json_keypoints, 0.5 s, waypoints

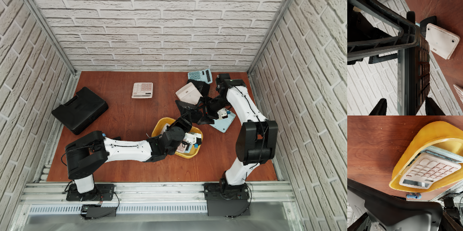R 313 -184 166, -1 58 -81, -100 -4 -1, 80. L 289 -118 195, 89 -40 -20, 1 45 -89, 44. Camera -122 -48 911, 50 -2 -86, -1 -100 2
{"right": {"points": [314.5, -253.1, 263.7, 362.7, -181.7, 166.4, 263.1, -185.4, 165.4]}, "left": {"points": [181.5, -69.9, 218.2, 289.0, -103.7, 165.8, 288.6, -132.7, 223.3]}}

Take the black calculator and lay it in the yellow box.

{"right": {"points": [315.2, -253.1, 264.6, 354.0, -181.9, 167.4, 273.7, -185.1, 166.2]}, "left": {"points": [182.6, -69.5, 215.7, 289.0, -114.8, 182.3, 288.7, -124.2, 199.9]}}
